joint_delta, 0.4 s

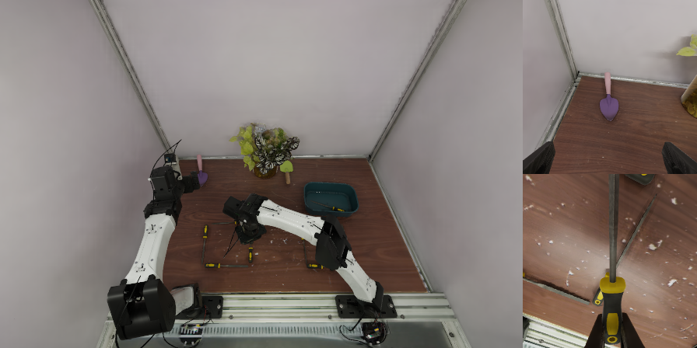R joints 61 132 123 -78 -1 36, 218 106 93, 0 7 -100, 43 -90 -6, 14. L joints 8 71 59 -13 0 0, 400 365 275, 89 13 -44, 14 -99 1, 93. Camera -126 50 897, 65 1 -76, 0 -100 -2

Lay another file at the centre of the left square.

R566599666513489702486
